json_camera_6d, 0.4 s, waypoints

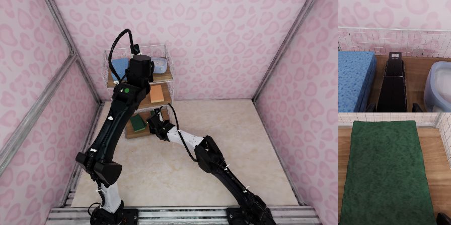R -64 76 1058, -10 -16 98, 98 -16 8, 79. L -134 -192 712, -22 -57 79, 97 -18 14, 35. Camera 894, -1 -64 -77
{"right": {"position": [-0.064, 0.076, 1.058], "rotation": [-0.147, -0.974, -0.172, 0.984, -0.162, 0.076], "gripper": 0.079}, "left": {"position": [-0.134, -0.192, 0.712], "rotation": [-0.064, -0.799, -0.597, 0.973, -0.183, 0.141], "gripper": 0.035}}

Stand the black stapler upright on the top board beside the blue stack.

{"right": {"position": [-0.067, 0.078, 1.013], "rotation": [-0.103, -0.968, -0.231, 0.988, -0.127, 0.092], "gripper": 0.080}, "left": {"position": [-0.127, -0.167, 0.684], "rotation": [-0.062, -0.811, -0.582, 0.973, -0.179, 0.146], "gripper": 0.035}}
